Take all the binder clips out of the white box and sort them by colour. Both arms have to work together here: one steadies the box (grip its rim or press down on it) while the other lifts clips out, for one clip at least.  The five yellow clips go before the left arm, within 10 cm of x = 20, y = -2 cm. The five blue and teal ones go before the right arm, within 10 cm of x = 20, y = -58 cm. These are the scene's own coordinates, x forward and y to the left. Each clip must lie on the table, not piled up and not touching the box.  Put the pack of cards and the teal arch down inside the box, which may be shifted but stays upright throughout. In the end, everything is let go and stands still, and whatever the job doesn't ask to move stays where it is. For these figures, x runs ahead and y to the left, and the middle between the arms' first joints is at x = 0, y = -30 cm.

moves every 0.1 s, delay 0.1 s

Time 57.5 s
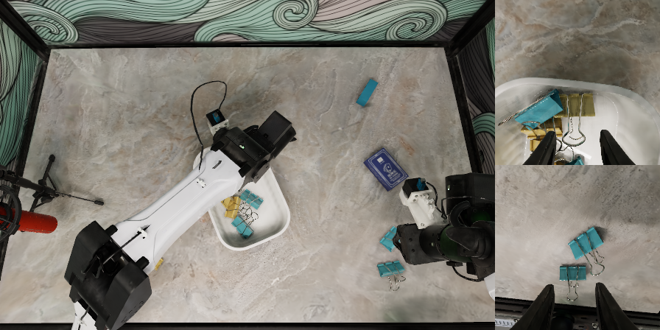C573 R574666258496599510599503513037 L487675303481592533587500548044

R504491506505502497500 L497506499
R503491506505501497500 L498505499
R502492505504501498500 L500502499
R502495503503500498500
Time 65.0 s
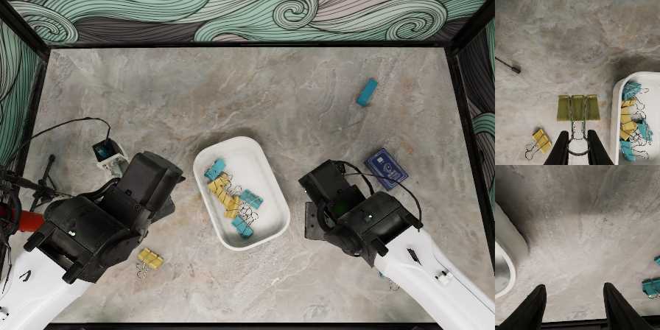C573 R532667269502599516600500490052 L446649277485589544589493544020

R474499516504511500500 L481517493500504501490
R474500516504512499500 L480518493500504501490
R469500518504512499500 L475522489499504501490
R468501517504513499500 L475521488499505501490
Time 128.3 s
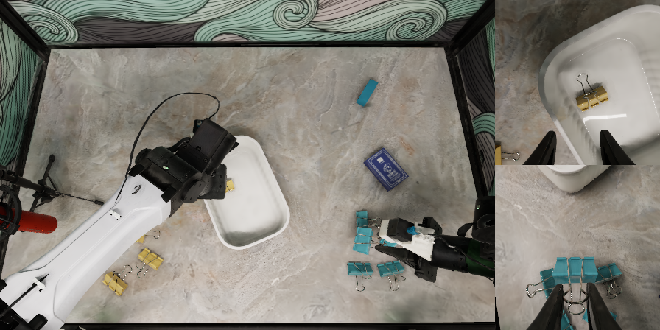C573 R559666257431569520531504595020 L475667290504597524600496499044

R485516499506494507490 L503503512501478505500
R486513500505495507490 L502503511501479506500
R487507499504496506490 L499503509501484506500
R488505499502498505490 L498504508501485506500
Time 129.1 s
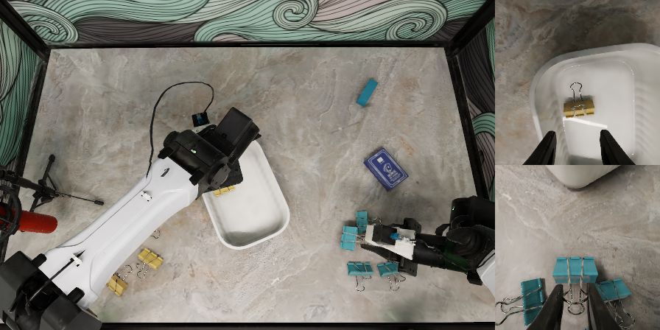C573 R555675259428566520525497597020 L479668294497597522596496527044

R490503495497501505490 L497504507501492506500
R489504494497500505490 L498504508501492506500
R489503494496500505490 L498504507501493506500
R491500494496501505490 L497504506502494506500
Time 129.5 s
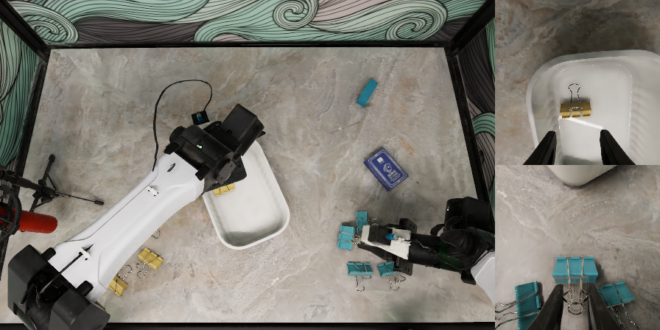C573 R554677259428566521525497597020 L480668295496598521594497533044

R492498493496501505490 L495504505502496506500
R492497493497501505490 L495504504502497506500
R492496492496500505490 L494504505502498506500
R492496492496500505490 L494504505502498506500
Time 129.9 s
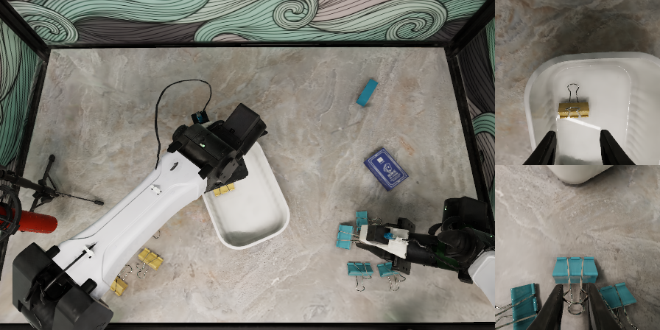C573 R554678260428566521525497597020 L480668295495598521594497535044

R492495492496500505490 L495503504501499506500
R493496492496500505490 L497501503501499504500
R495497492497500504490 L498500502
R497498494498500502490
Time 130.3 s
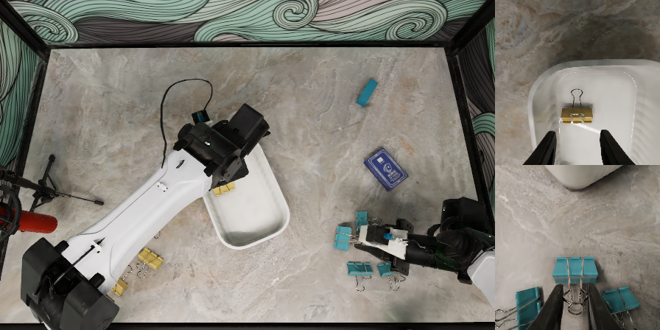C573 R553677259425564520525500597020 L479669296490597522593501536044

R498499497
hold
hold
hold
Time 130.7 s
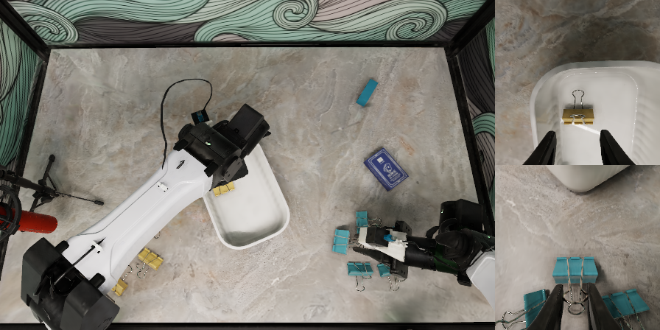C573 R552677258425563519525502597020 L479669296489597522593502536044

hold
hold
hold
hold
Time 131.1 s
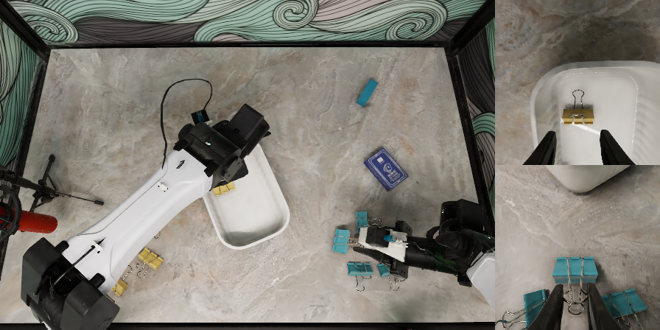C573 R552677258425563519525501597020 L479669296489597522593502536044

R501500501500500500540 L500507500
R501500501500500500540 L499514500
R501500500500500500540 L499520500499500498500
R501500501500500500510 L499523500
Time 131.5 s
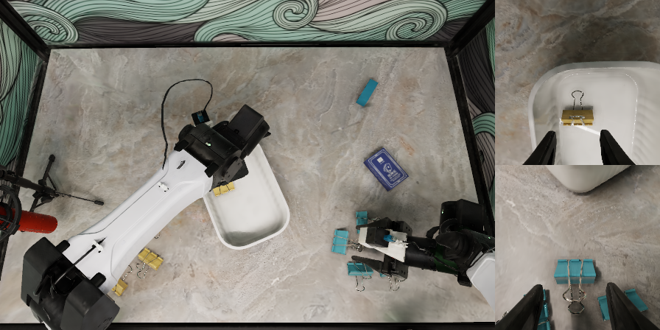C573 R552677258425563519525501597062 L479671296489597522593502536044

R506486499499502499505 L501522501
R511472498498503497500 L502521502
R510473499499502497500 L502517501
R514473509497505494500 L501517500
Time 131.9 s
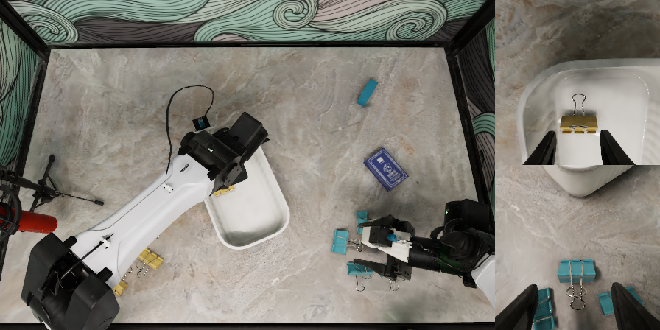C573 R554670259425563522528500596067 L479676296490597522593502536044

R515478515492507492500 L501518500
R514484514492507492500 L501515500
R518493522492509490500 L501512500
R521504525489511489500 L501508500
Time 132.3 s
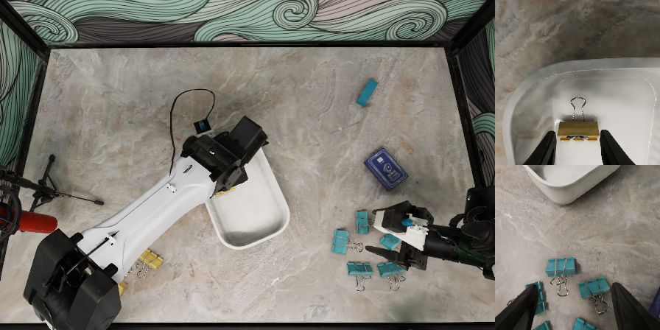C573 R557663264430567524534501594067 L479679296490597523593501536044

R519507523491509490500 L500506499
R522507529492511489500 L500506498
R524508532492512487500 L499506498
R526507538492513486500 L499506498
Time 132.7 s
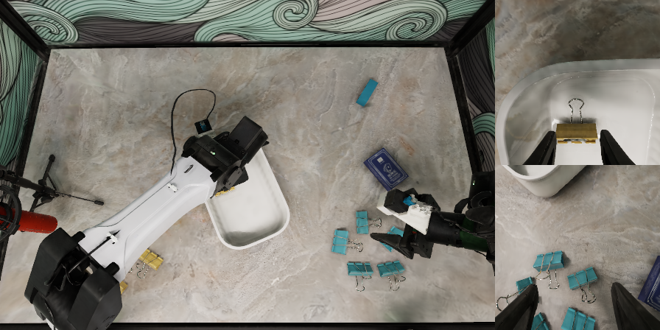C573 R561664271437574523542508590067 L479680296491597523593501536044

R528507541492514485500 L499504499
R527508538492515484500
R527508536492515484500
R526508534492516484500
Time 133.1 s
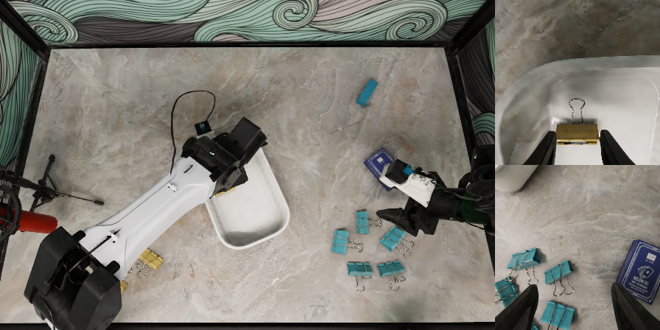C573 R567665281448582523553510584067 L479680296492597522593500536044

R526507533492516484500
R525507531492516484500
R525506530492516483500
R524507527492516483500
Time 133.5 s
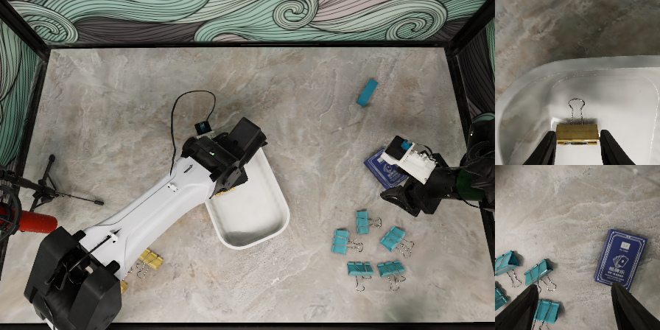C573 R572666290461589523565509576067 L479680296491597522593500536044

R523507524492516484500
R519506516493512487500
R518506514494512488500
R517505513495511488500
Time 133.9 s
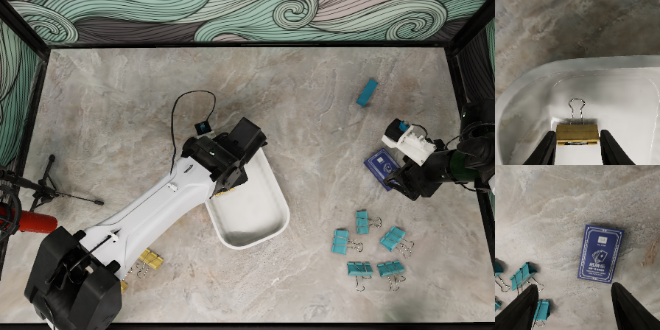C573 R575667295473594520574507567067 L479681296491597522593500536044

R516504514495510489500
R514504513496508490500
R514504513497507491500
R514504512497507491500
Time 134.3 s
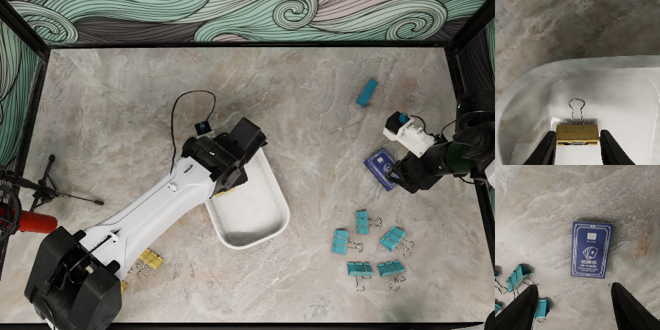C573 R577667297479596517579506561067 L479681296491597522593500536044

R514504513497507491500
R513504513497506491500
R512504510498504492500
R510504508499503493500
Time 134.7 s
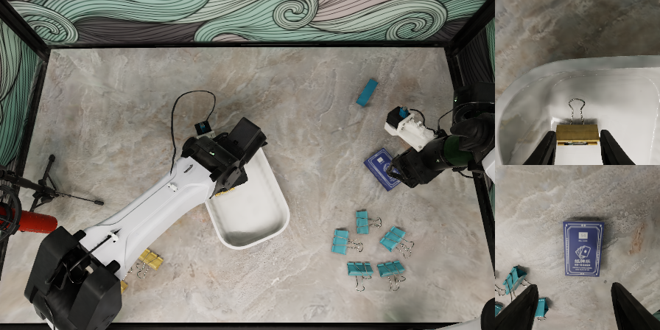C573 R578667299484598515582505557067 L479681296491597522593500536044

R509503506500502494500
R509503507500502495500
R508502507500501495500
R508502508501501495500
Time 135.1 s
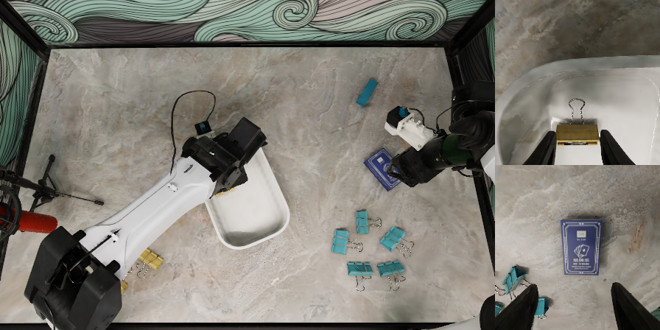C573 R579668299485598514583504556067 L479681296491597522593500536044

R507502507501501496500
R505502505501500497500
R503501504
R501500503
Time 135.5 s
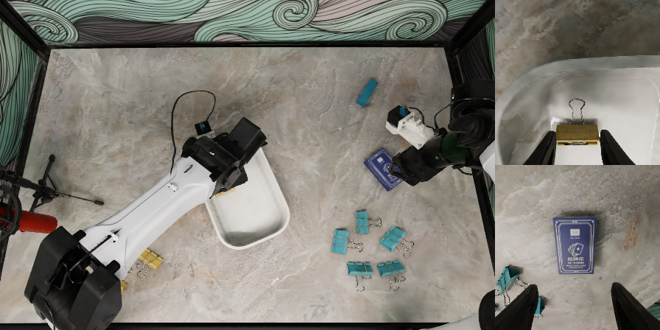C573 R580668300489598513583502556067 L479681296491597522593500536044

R500499503
R499499502
hold
hold
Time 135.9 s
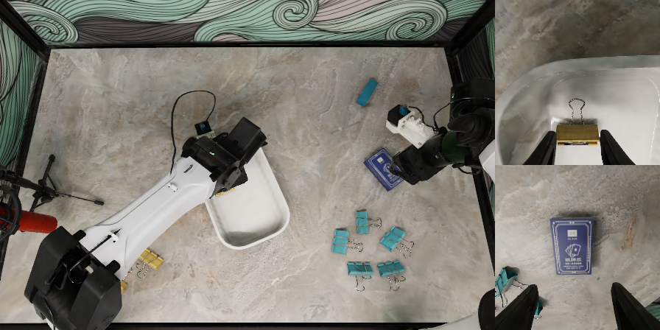C573 R581668301489598514583501556067 L479681296491597522593500536044

hold
hold
hold
R498507501498500499513 L500500500500500500460
R497514502497500498513 L500500500500500500460
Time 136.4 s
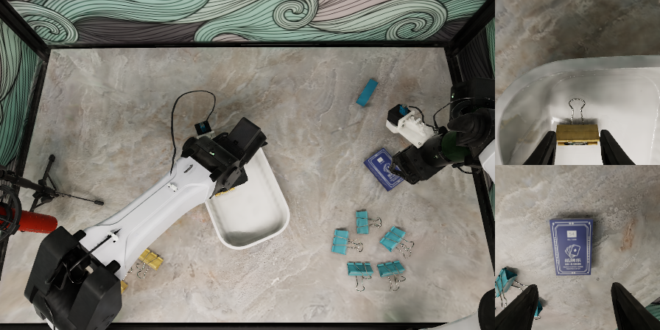C573 R580668301489598515583501556073 L479681296491597522593500536024

R496520503495499497507 L500500500500500500476
R497523503495500497500 L500500500500500500482
R499522502495501496500 L500499500500500500482
R501519502495501496500 L500499500500500500482
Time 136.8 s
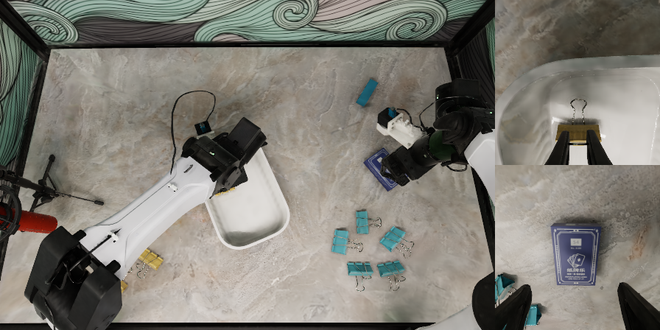C573 R578675302491599509582502558079 L479681296491597522593500536019

R501519501496501496500 L500490500
R502519501497501497500 L500481501
R502517501498501498500 L500466501
R502518499 L502453503
